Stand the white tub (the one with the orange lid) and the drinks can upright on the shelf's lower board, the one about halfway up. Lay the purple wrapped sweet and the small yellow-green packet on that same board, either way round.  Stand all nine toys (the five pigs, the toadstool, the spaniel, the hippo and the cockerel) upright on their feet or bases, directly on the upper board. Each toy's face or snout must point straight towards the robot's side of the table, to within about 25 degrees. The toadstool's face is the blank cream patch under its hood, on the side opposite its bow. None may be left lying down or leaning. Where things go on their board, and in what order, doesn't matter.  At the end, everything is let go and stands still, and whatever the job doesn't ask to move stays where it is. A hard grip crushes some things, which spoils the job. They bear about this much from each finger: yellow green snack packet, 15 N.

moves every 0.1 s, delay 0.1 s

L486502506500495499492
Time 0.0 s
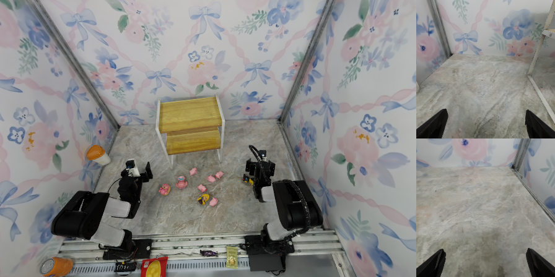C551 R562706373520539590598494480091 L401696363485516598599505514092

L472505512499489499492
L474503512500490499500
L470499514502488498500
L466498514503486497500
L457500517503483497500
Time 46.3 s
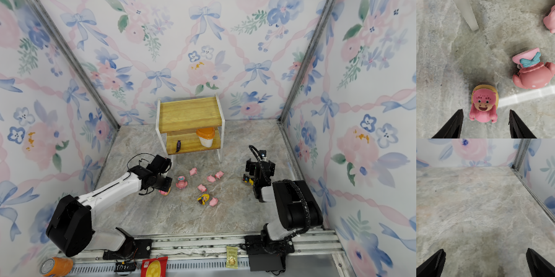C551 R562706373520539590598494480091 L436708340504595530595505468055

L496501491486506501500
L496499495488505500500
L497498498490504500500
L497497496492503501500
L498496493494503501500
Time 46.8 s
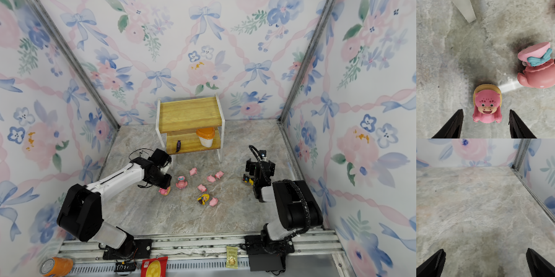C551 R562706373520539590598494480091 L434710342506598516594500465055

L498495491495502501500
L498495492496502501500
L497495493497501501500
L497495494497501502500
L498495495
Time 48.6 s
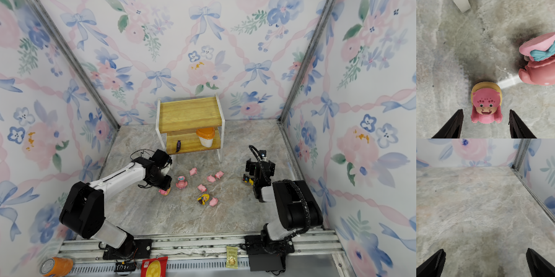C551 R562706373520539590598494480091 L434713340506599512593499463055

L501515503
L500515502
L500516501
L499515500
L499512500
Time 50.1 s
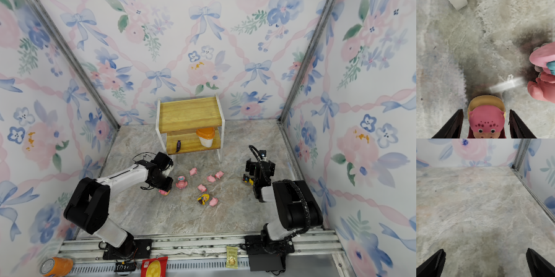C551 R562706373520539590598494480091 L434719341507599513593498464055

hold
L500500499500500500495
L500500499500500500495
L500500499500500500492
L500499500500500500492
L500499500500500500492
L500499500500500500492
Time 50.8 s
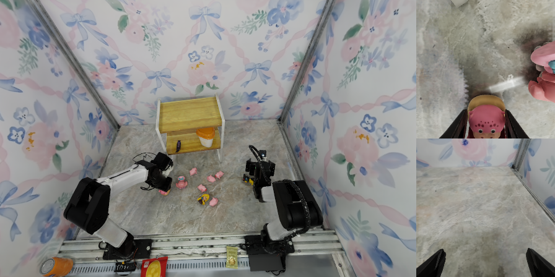C551 R562706373520539590598494480091 L434719341507599513593498464044

L500499500500500500492
L500499500500500500492
L500499501500500500492
L500499500500500500495
L500499500500500500495
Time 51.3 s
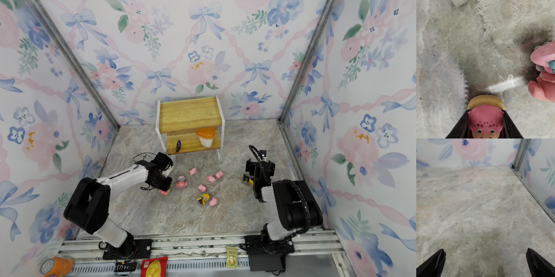C551 R562706373520539590598494480091 L434719341507599513593498464037

L500499500500500500506
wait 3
L500490501
L501481501
L503472501502500499500
L505466501504501499500
L508460495508502499500
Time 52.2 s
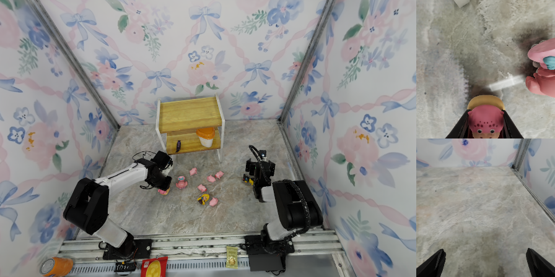C551 R562706373520539590598494480091 L434716341506599512593498465037

L512456490511502500500
L516448480516503499500
L516442476521502498500
L515438480525501496500
L511441486525499495500
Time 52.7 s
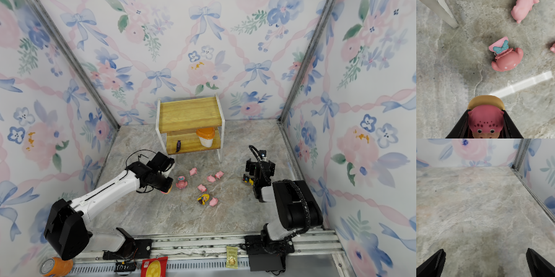C551 R562706373520539590598494480091 L442697334512595528591501458037

L510444501524496494500
L512441513524495492500
L517432527526494490500
L520423534527494487500
L521419539528494486500
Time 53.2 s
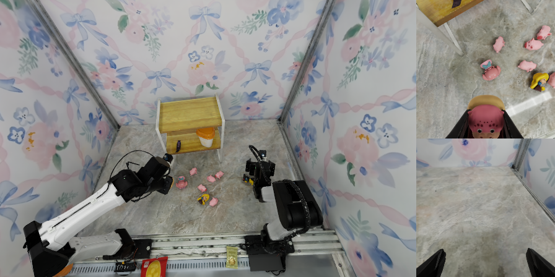C551 R562706373520539590598494480091 L449676333519583552591505459037

L521419542527494486500
L521421544526494488500
L520423546526494489500
L520424548526493490500
L520422549526493490500
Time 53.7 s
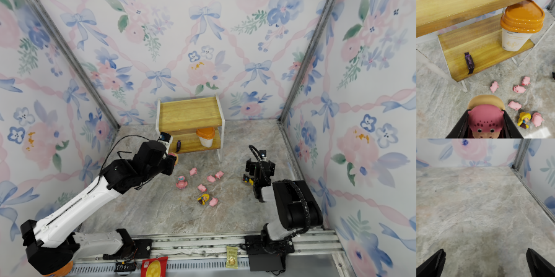C551 R562706373520539590598494480091 L456651347526563573594503465037

L521423552527492490500
L520424555527492490500
L521430558527491491500
L523432561526490491500
L521443556524490492500
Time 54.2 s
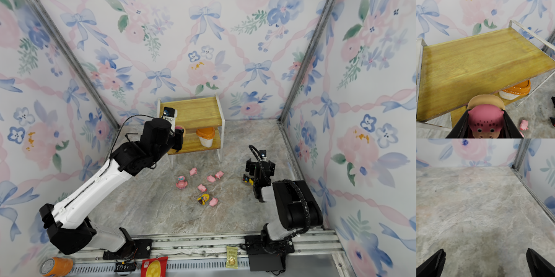C551 R562706373520539590598494480091 L465630367524542588596503472037

L518451551522491493500
L514458545520491494500
L509462533517492494500
L509466533517492494500
L510470536517492494500
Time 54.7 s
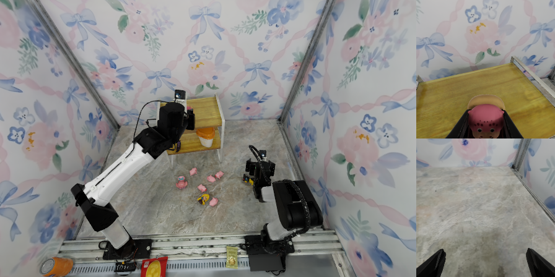C551 R562706373520539590598494480091 L474622384518526595598504480037

L513472543518491494500
L509476535515492495500
L508481534515492495500
L507481534516492495500
L508479540518491493500
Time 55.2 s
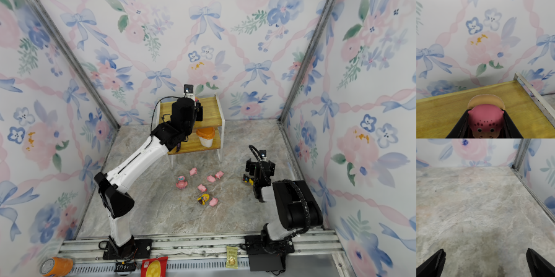C551 R562706373520539590598494480091 L479623398512516598599505488037

L505481531515492494500
L503488529514492495500
L501489525513492495500
L501487526514492495500
L499486520512493495500
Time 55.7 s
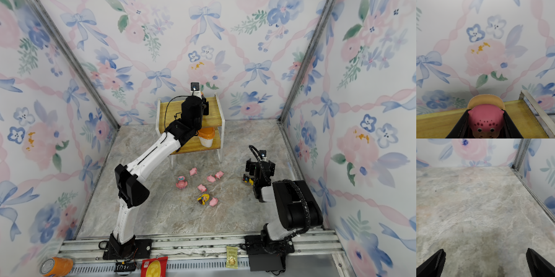C551 R562706373520539590598494480091 L483626411505506600600504495037

L497490516510495496500
L496489512509496496500
L495488511509497496500
L496489510508497496500
L497490508507497496500
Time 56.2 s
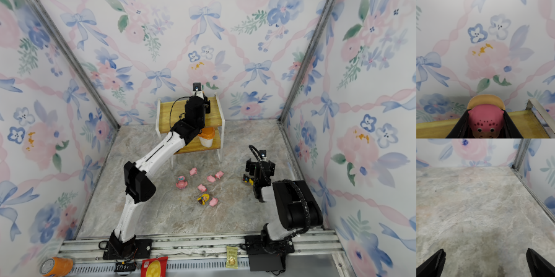C551 R562706373520539590598494480091 L483629417501502600600504499037

L498490506507498497500
L498489504506498497500
L497489503505498497500
L497491503505498498500
L498492503504498498500
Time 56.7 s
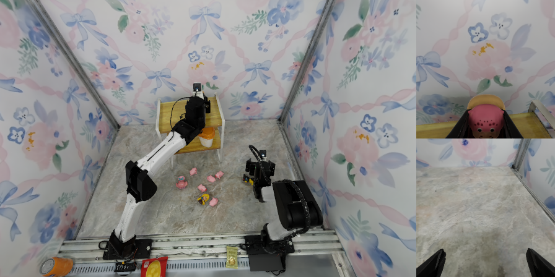C551 R562706373520539590598494480091 L483630418500501600600504500037

L498494503504498499500
L498495503503498499500
L498496503503498499500
L498496503503498499500
L498496503503498499500
L498495502503498499500
L498496503503498499500
L498495502503498499500
L498493501503499499500
L498493501
L499493500
L499495500
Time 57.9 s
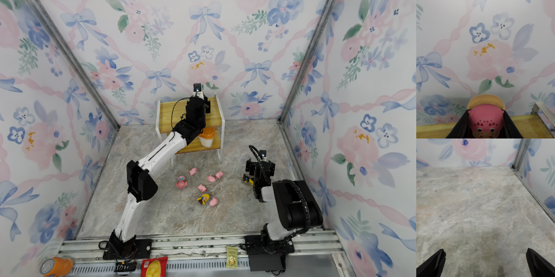C551 R562706373520539590598494480091 L483630419499499600600504501037

L500497499
hold
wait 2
L501503499
L501506499
L502509499501500500500
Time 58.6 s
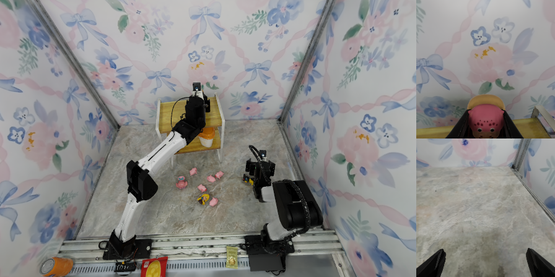C551 R562706373520539590598494480091 L483629419498498600600503502037

L502511498
L501505497
L500503497
L499505497
L500505497
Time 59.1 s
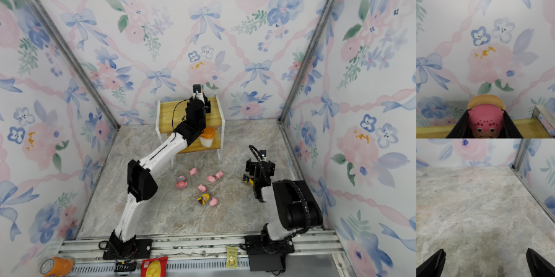C551 R562706373520539590598494480091 L483630419498495600600502502037

L501505497
L501506497498501503500
L500506497498501503500
L500505498
L501504500
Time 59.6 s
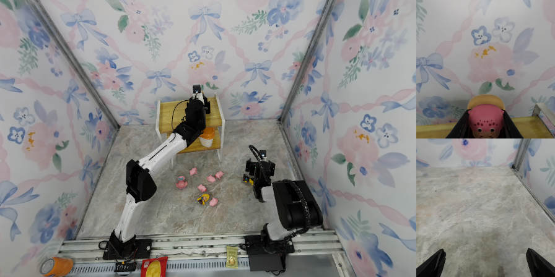C551 R562706373520539590598494480091 L483631419498496600600503502037

L501503500
L501503500
L501503500
L500503500
L500503500
L501503500
L501503500
L501503500
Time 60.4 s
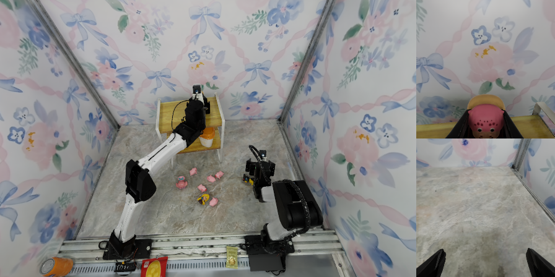C551 R562706373520539590598494480091 L483631419498496600600503502037

L500503501
L501503501499500500514
L501503500499500500514
L501502500499500500509
hold
hold
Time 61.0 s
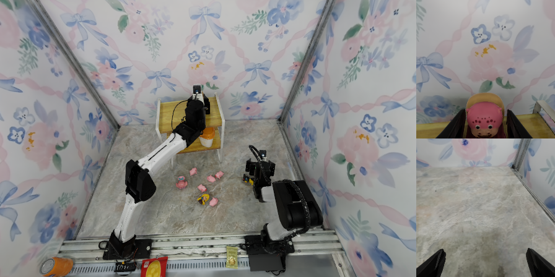C551 R562706373520539590598494480091 L483631419498497600600504502050

hold
hold
hold
hold
hold
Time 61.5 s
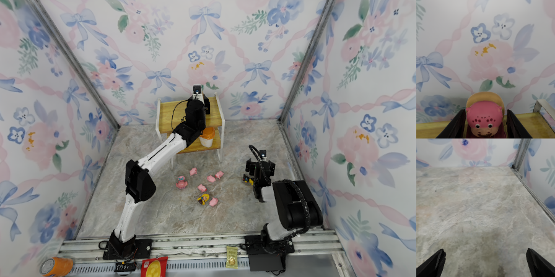C551 R562706373520539590598494480091 L483632418498497600600505502050

hold
R494498503496496499468 L501492496
R488495506492492498468 L502486491
R481490507488488496484 L501475481
R475487507485484495500 L502464472
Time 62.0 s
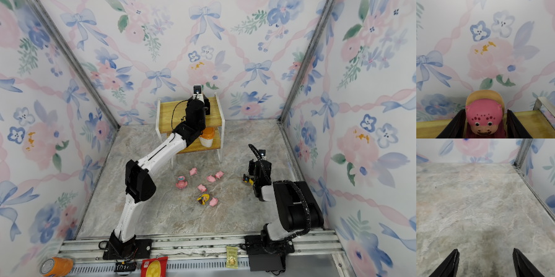C551 R561706374519543588598492483060 L483632418498499600600506502050

R475493499483484494500 L488459468500500500500
R477502492481484494500 L471454467499500501500
R480508486480485494500 L454452470499498501500
R482508484480486494500 L447455473499498500500
R483504484482486494500 L447465476498498501500
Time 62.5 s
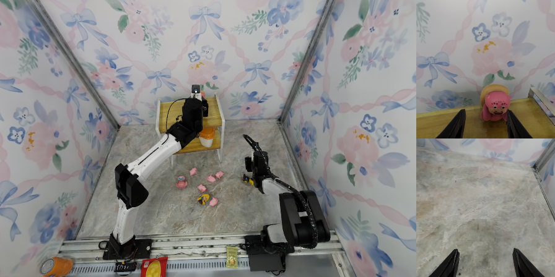C551 R553702375508555583599485501060 L479626409499505600599511501050

R483502483484486494500 L450477477497499502500
R487501486488490495500 L468485483
R488502485488490495500 L470487481497501501500
R488502485488489495500 L468487479497501501500
R488500484487488494500 L459489474495501501500
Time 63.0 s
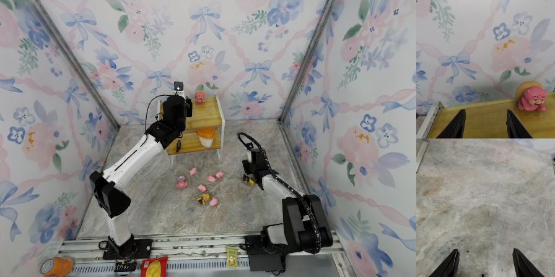C551 R549703370502568573596479516060 L464622402496512599599516502050

R490498488491490496500 L465482478
R490499486490490495500 L465481477500500498500
R490501484489490495500 L466487476499500499500
R489501482488488494500 L462495474496500500500
R491499487491490496500 L469491480
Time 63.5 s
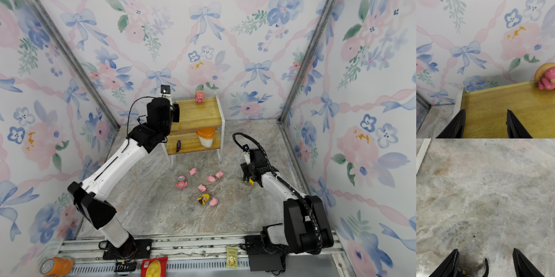C551 R547704365500577564592476530060 L450623395496521598598519500050

R493501485490490495500 L469490479499500498500
R492501484489489494500 L468493477499500498500
R491501483488488494500 L462498474497499499500
R493501487491491495500 L470493480
R494504485489491495500 L471492479500499498500
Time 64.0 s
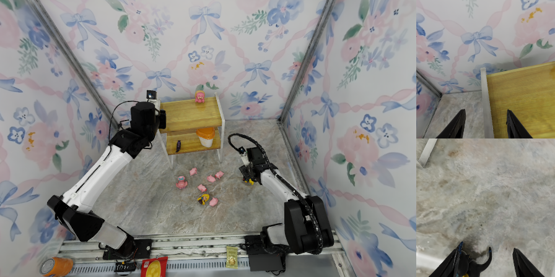C551 R545705361499583555587473542060 L437625387493529595598521501050

R494506484488489494500 L470496478499499498500
R494506483486488493500 L463502474497498499500
R494507482485487492500 L461501472498497498500
R495507481484487492500 L462501471498497497500
R496508480484487492500 L463502472498497497500
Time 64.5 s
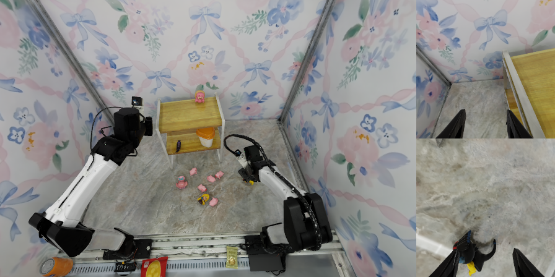C551 R543706357500589545579472555060 L424629379489536593598521503050

R498506483488491494500 L475499480500499497500
R498506483488490494500 L476501480500498497500
R498505484487490493500 L475504479499498497500
R497505484486488492500 L468507475498496497500
R498504486488491494500 L476501480500497497500
